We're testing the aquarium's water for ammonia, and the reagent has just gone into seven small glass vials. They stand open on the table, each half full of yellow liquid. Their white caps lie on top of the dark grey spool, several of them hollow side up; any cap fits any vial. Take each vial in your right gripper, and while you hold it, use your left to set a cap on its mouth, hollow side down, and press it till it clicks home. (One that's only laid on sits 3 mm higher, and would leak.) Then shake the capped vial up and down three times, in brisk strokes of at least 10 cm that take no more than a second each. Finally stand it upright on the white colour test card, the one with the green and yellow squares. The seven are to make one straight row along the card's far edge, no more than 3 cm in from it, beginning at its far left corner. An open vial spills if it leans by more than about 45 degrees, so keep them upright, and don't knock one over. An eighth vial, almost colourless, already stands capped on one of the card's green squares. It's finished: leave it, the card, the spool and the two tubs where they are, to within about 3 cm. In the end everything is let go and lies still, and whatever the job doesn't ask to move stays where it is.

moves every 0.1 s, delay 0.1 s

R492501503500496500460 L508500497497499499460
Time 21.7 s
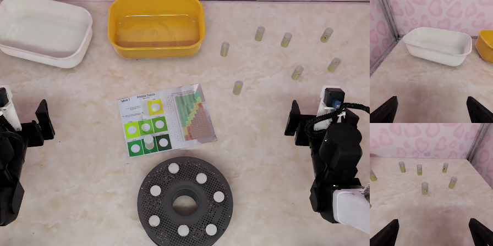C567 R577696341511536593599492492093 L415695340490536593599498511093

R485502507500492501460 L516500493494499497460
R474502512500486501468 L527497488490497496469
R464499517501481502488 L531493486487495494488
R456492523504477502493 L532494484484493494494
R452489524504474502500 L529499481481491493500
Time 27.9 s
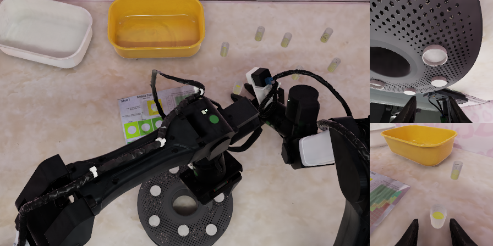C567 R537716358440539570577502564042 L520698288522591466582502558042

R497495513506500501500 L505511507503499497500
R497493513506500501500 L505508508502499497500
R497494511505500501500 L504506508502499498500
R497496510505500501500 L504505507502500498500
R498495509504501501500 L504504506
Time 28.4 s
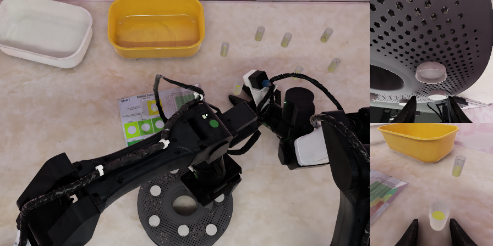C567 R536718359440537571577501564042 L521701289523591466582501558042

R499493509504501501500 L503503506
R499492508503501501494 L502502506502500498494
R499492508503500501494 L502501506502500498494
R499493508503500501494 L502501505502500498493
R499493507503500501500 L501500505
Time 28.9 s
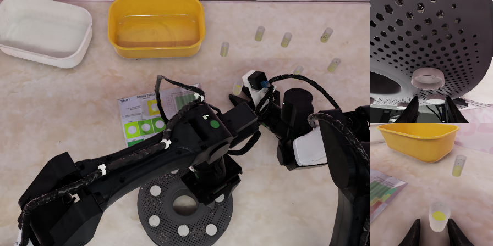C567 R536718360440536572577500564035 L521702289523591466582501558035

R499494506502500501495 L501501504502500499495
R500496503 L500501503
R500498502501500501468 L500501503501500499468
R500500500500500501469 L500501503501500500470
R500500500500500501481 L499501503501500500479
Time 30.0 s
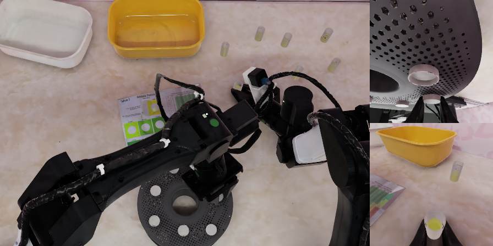C567 R536716362440534573577500564019 L522699290525591468581499558021

R500484500 L482464524500486500490
R495473497500496500490 L477467531500483500490
R490463494500491500490 L476467534501482499490
R479460487501486500490 L479468534501482498490
R470465481501482500490 L480469532501483498490
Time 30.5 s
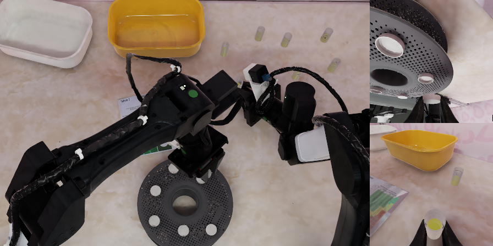C567 R533708361435533569573500568019 L513694305529592473566501575021

R463476475500479499490 L481470533502483498490
R460482472499478498490 L480471533502483498490
R461482473499478498490 L480472533502483498490
R461479473500478499490 L480473533502482498490
R462478473501478499490 L480474534502482498490
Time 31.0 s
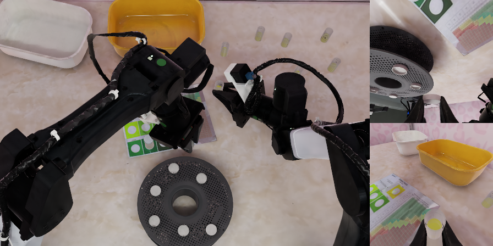C567 R520703354422534552556501583019 L505691318534592480550500586021

R462479472501478500490 L480476533501482498490
R464481471501479500490 L481477533501483498490
R467481473501480500490 L483481529500484499490
R476483478501484500490 L488487521499488499490
R481482481501486500490 L490492516498490500490
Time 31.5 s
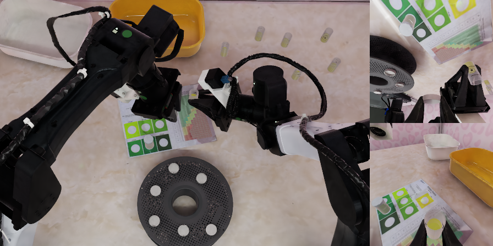C567 R505699345411534532534501594019 L497685332540591491530497595022

R484483483501488500490 L492495512497491500490
R486483484501490500490 L493494511498492500490
R487483485501490500490 L494493511499493500490
R489483487501491500490 L495492510499494500490
R492483489502493500490 L497493508499495500490
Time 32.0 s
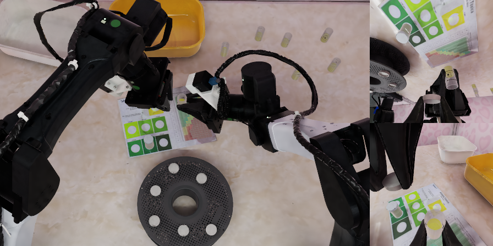C567 R500698342409535524526501597019 L494684336540591493524497597022

R492484489502493500490 L496494507499495500490
R493485488501493500490 L496494506498495500490
R492484489501493501490 L496493507499495500490
R492483489501493501490 L496493508499495500490
R494485490501494501490 L497494504499496500490
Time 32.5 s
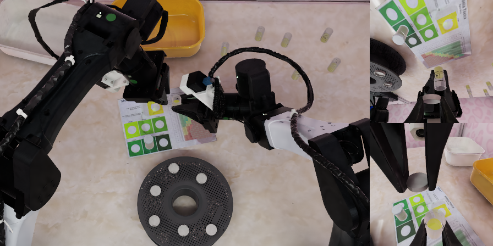C567 R497697341408535519521501598019 L492683339540591495519498598022

R497486491501495501490 L498495502
R499487492501496501490 L499495501
R499487493501497501490 L500495500
R499487493501497501490 L500495500
R499487493501497501490 L500495501
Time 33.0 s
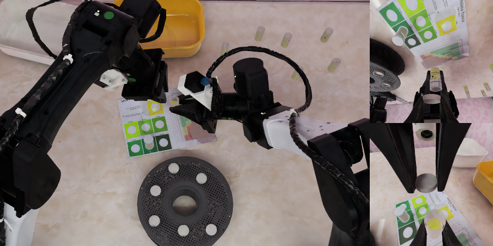C567 R497696340408535518520501598019 L492683339540592495518498598022

R499489494502497501490 L500496501
R499493495 L500498500
R500498497
R500502498
hold
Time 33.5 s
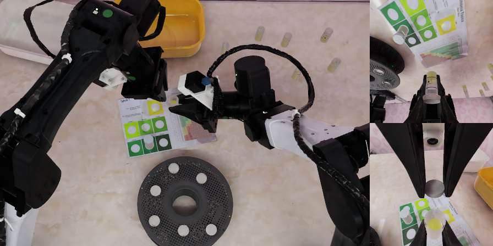C567 R496693339407533516517499599019 L492682340540591495516498599022

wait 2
R499501499 L505500497500502499490
R497501497499499499490 L508500495
R496501497 L510500494500503499490
R496501497 L510501493499503500490
R496499498500499500490 L512502492499504500490
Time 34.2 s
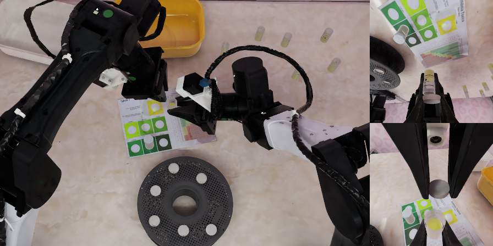C567 R495694337407534514515501599019 L493682339540592494517499599022

R497499499 L512502491499504500490
R498499500 L509501493500503499490
R498499500 L508500494
R498499500 L507501494500503499490
R498499500 L507501495
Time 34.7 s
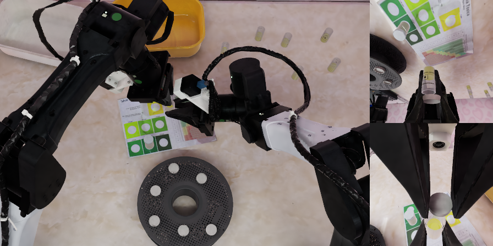C567 R494694336407534513514501599019 L495683338539592493519500598022

L506500495
R500499502 L505500496
R500499502 L505500496
R501499502 L505500496
R500499502 L505500496
R500499502 L504500497
R500499502 L503500498
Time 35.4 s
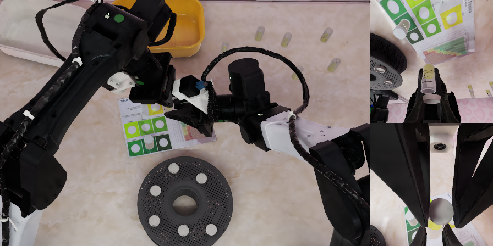C567 R494693336407534513514501599019 L496683337540592492520500598022

R500499502
R501499502
R501499502
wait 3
R501500502 L500500499
R502500502 L501500499
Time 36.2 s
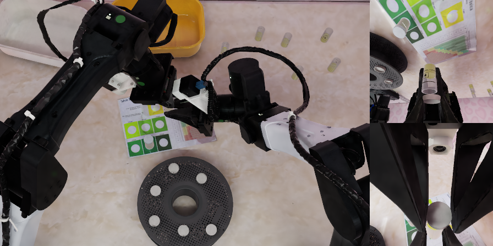C567 R494693336407534513514500599019 L496684337540591492521500598022

R502500503 L501499498
R502500503 L501498498
R503500503 L501498498
R502500503 L501498498
R502500502 L501498498
R501500502 L501498498
R502500502 L501498498
L501498498
L501498498
L501499498
L501499497
L500499497
L500498497
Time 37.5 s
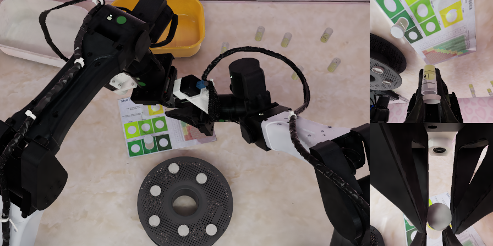C567 R494694336407535513514500599019 L497684337540591492521499598022

R499498501 L500497497
R499498501 L500497497
R499498502 L499497498
R499499502 L499498498
L499499498
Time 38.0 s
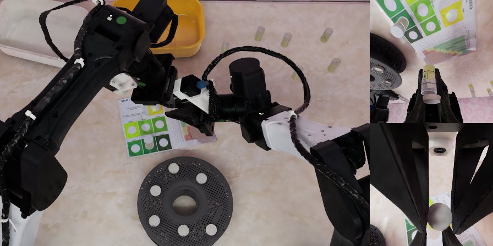C567 R494693336407534513514500599019 L497684337540591492521499598022

L499499498
R500501502 L500500498
R500501502 L500500498
R501501503 L500500498
R501501503 L500500498
R501501503 L500500498
R501501503 L501500498
R501501503 L500500498
R501501502 L501500498
R501501502 L501501498
R501502502 L501501498
R501502502 L501501498
R501502502 L501501498
R501502502 L501501498
R501502502 L501501498
R501502502500502500490 L500501499499500500490
R501501502500502501490 L500501500499499499490
R501502502 L500501501499498497490
R501502502500502502490 L500501501499497496490
R501503501 L500502501499497496490
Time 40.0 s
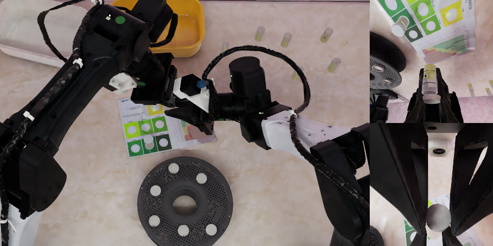C567 R494692337406532513513498599019 L497683337541591494519498598022

R501504500499502502490 L500502501498498496490
R502505500498502502490 L499503501498498497490
R502505498497501501490 L500504501498499497490
R500504494 L499504504
R498504490500497500490 L498503510
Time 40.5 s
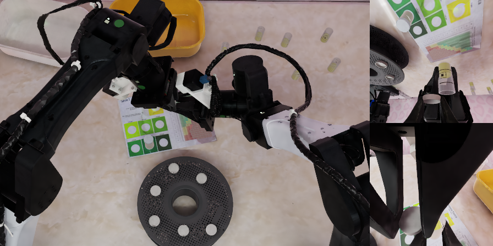C567 R495692340406531518518499598019 L498684334543590490519502598022

R499506489499497500490 L498500513503498499490
R499506489498497499490 L499501512504498499490
R498503492499497500490 L498501511503499499490
R497500494500497500490 L498501509
R497500495 L498501505
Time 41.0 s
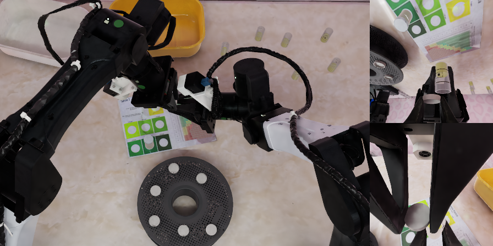C567 R495693339406530516517499599019 L497683336545589492518500598022

R498501496 L500501502
R499501497 L501501501
hold
hold
L501502501
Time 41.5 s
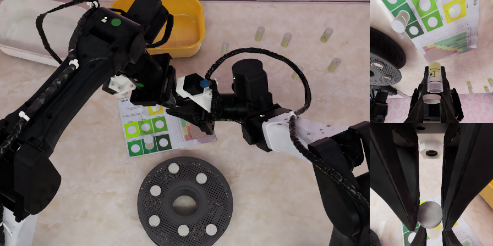C567 R495693338406531515516500599019 L497683336545589493518499598022

L500503501
L500503500
L500503500
hold
hold
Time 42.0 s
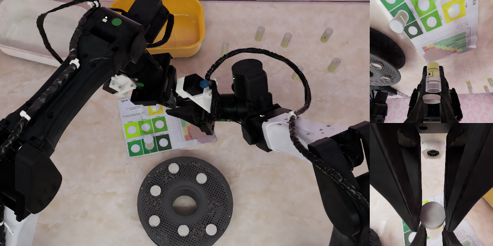C567 R495693338406531515516500599019 L497683337545589492518499598022

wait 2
R499499499 L499503501500499501490
R498499498 L499506501499499501490
R497499498500499500490 L499507501
R498498499 L499509500498499501490
R500497501 L499509499497499501490
R500494502 L500510499497500501490
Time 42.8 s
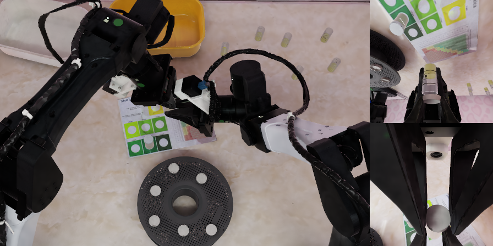C567 R494694337406532514515501599019 L497685337544590492518500598022

R500491502503500501490 L500511499497500502490
R499487503505500502490 L499511499497500502490
R498482505507499503490 L498511499498499502490
R497481504507499504490 L498511499498499502490
R497478505508499505490 L497513499497499503490
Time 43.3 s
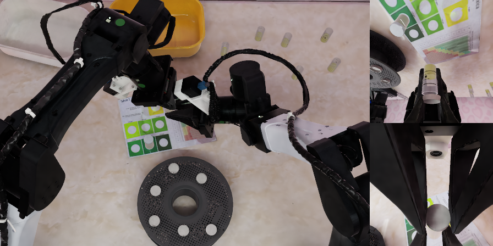C567 R494695336407533514515502599019 L497686337543590491518502598022

R496475505509498505490 L496515498497499504490
R496474505509498505490 L496515498497499504490
R496473505509498506490 L496514500498499504490
R496470505510498506490 L495514499498499504490
R495469505511497506490 L495515499498499504490
R495466505512497507490 L495516499497499504490
R494464506513497508490 L494518498497499505490
R494463506513497508490 L494519498497499505490
R494460506514496508490 L492520498497499505490
R493457506515496509490 L490522498496499506490
R493456506515496509490 L490522498496499506490
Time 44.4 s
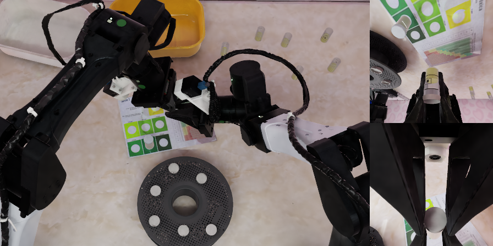C567 R494694337406532514515501599019 L497687336542590489518503598022

R493453506516496510490 L488522498496499507490
R493450507517495510490 L487524498496499507490
R492449507518495511490 L486524498496499507490
R492446507519495511490 L484526498495499508490
R491443507520495512490 L482528498495499509490
R491442507520494512490 L481528498495499509490
R491439507521494513490 L479530498494498509490
R491436507522494513490 L477532498494498510490
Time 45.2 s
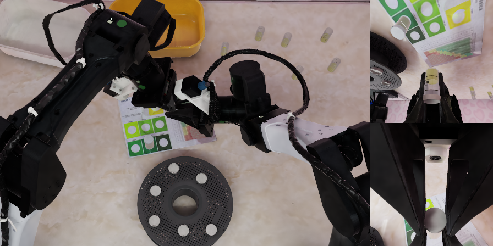C567 R494695337407533514515501599019 L497687336543590489519503598022

R500500500500500500490 L500500500500500500490
hold
R500498500
R500497500 L498501501
R500497500 L498501501
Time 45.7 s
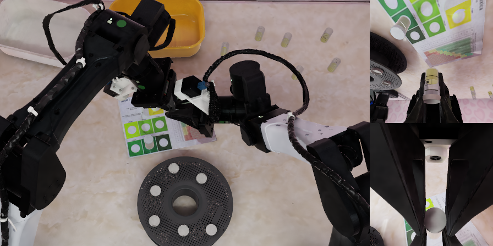C567 R494695337407533514515502599019 L497688336543590489519503598022

R500498500 L499501501500500500521
R499498501 L498501501500500500521
R499501501 L496499501500500500518
R499504501 L494497501
R499513501 L487495502
R499521501 L479494502
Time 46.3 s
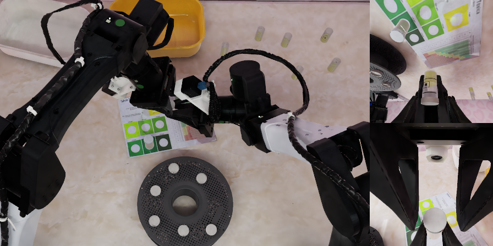C567 R494694337406532514515501599019 L495688338542590490519502598041

R500507501 L477493492
R500488500 L479492481
R500469500 L483489472
R500454501 L487481472503502497500
R499444503 L489478474504502496500
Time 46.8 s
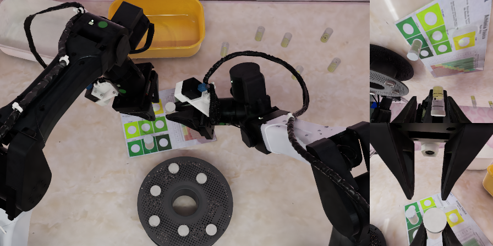C567 R495692336407533514515502599019 L486690333540591486518507598041

R499446503 L489481474504502496500
R500451500 L494485473503503495500
R500455499 L497488470502503494500
R500455498 L501487470502504492500
R500483499 L505487468502504491500
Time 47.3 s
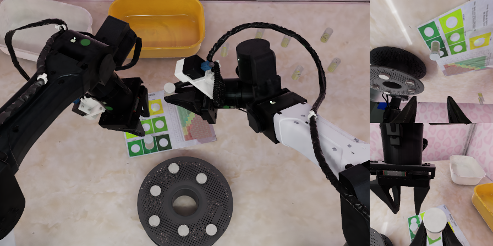C567 R494672337406531514515500599019 L481688323541590487520505598041

R500511499 L509486467502505490500
R500535500 L511487466501505491500
R500548501 L513488466501505490500
R498552504 L513489466501505490500
R498550505 L512490466500504491500
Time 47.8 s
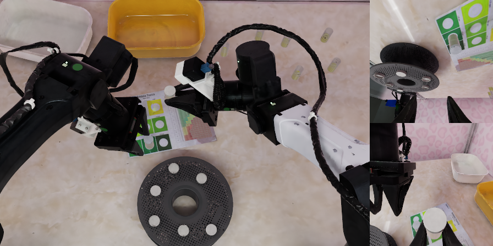C567 R495683335407533513515503599019 L483687310545588486526503597041

R498545507 L513490467500504491500
R498543507503501501490 L513492467500504491500
R498542507504501501490 L513494467499503491500
R499515506503501501490 L512495471499502491500
R499486505503501501490 L512496475499502491500
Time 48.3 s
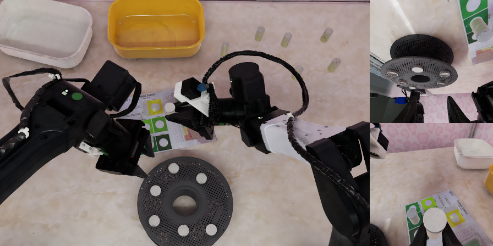C567 R494698335407534512515504599019 L485687301549586484531501595041

R499463505504501502490 L511497478499501492500
R500449505504501501490 L510497481498501493500
R499442506504501501490 L509497484498501493500
R499445505 L507497486498501493500
R500452502 L506498487499501494500
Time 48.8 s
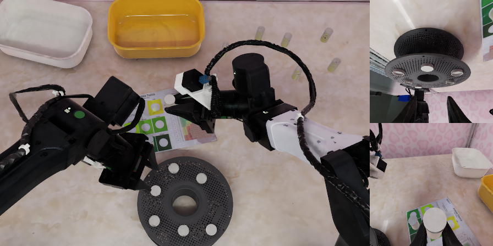C567 R494680336406531514515499599019 L487690296551584482532500595041

R501456500 L506498488499501494500
R501457500497501499490 L506497489499501494500
R501484501 L505497490499501494500
R501512501 L504498491498501495500
R500535501 L504498491498500495500
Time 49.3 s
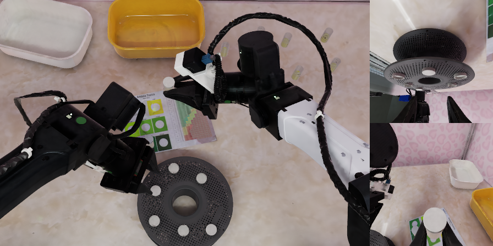C567 R494670336406531514515499599019 L488691295552584482533500594041

R500548502 L504497491498500495500
R499552505 L503496490498500495500
R498549506 L503494491498501496500
R498545507 L503494491498501496500
R498543508503501501490 L503493491498500496500
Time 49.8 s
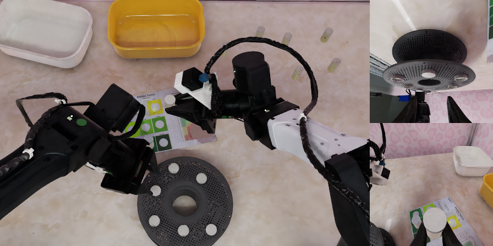C567 R494691335407533513514503599019 L488692295553583482533499594041

R498543507503501501490 L503494492498500496500
R499515506503501501490 L502495493499500497500
R500486505503501501490 L502498497
R500462506504501501490
R500449506504501501490
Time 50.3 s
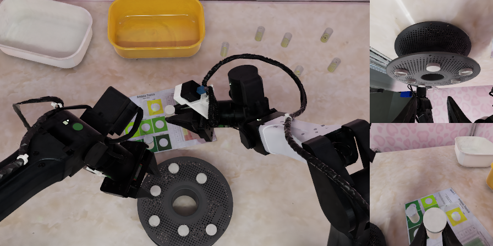C567 R495696335407534512514504599019 L489690293556581481533499594041

R500442506503501501490
R500447505
R501452502
R501456500
R502456500
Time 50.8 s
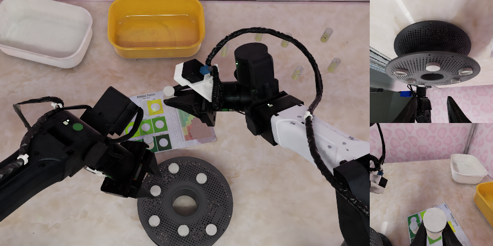C567 R494675336406531514515500599019 L489690293556581481533499594041

R501483500
R501512501
R500536501
R500548502
R499553505
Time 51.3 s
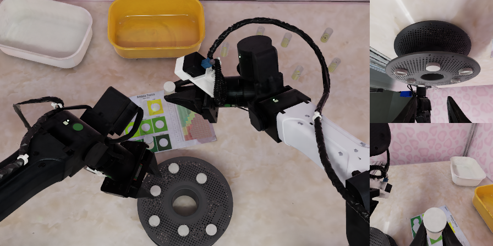C567 R495679335407533513515502599019 L489690293556581481533499594041

R498549506
R498545507503501501490
R498543507504501502490
R498543508504501502490
R499515507503501501490
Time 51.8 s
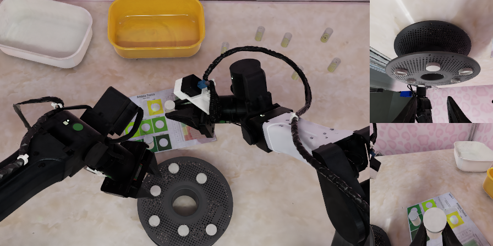C567 R494698335407534512514504599019 L489690293556581481533499594041

R499486506503500501490
R488474513504499501490
R477472520504498501490
R468484525504497501490
R466504524501496500490
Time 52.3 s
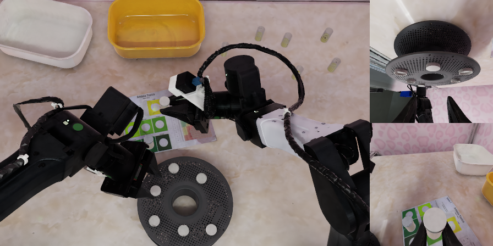C567 R488688340405530512511497599019 L489690293556581481533499594041

R468527523497497497490
R470536522496497496490
R471533521497498497490
R470529522499498498490
R473531519500498498490
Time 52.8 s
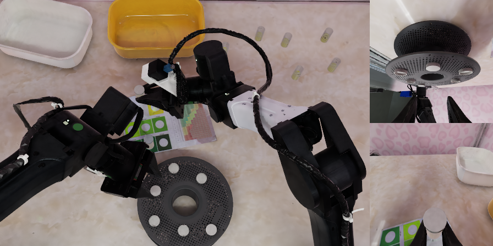C567 R474698348405531505504499600019 L489690293556581481533499594041

R477533516500498498490
R485529511
R490528508
R493524506
R493521507
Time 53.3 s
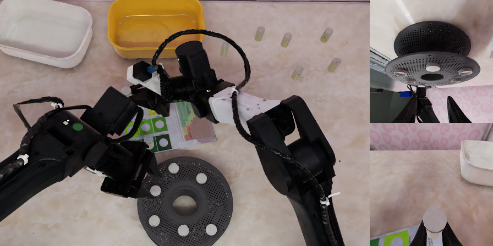C567 R469708350405533501502500600019 L489690293556581481533499594041

R493519507
R493516508
R494514509
R495513509502502500490
R495514509502503499490
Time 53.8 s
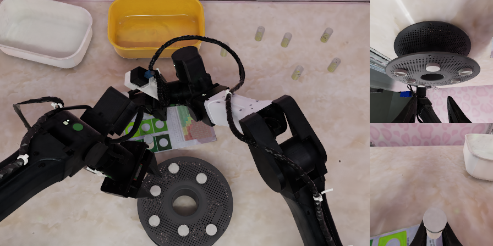C567 R467712350405533501501500600019 L489690293556581481533499594041

R495514509501503499490
R494515508
R495512509
R497510508
R498508509502503500490
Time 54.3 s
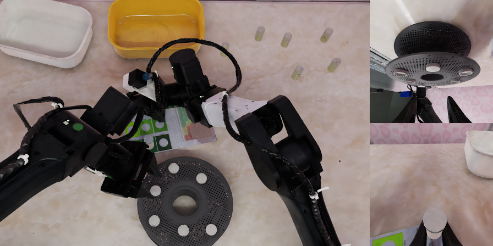C567 R466714350406533501501500600019 L489691293555581481533499594041

R498507509502503500490
R498508508
R499508508
R499508506
R499504505
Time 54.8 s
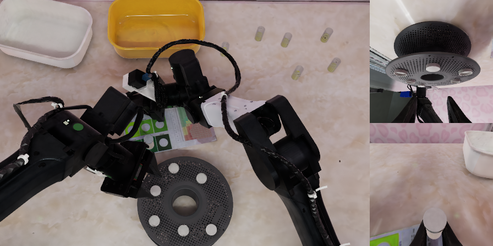C567 R466716351406533503502498600019 L489691293555581481533499594041

R499500503
R499498502
hold
hold
hold
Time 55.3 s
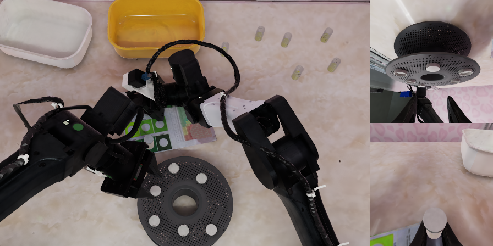C567 R466716352406533504503498600019 L489691293555581481533499594041

R500500500499499500523 L501507500
R500500500500499500523 L502515500
R500500499499499500520 L502520501
R501502497 L503521503500501499500
R505495498 L504516505
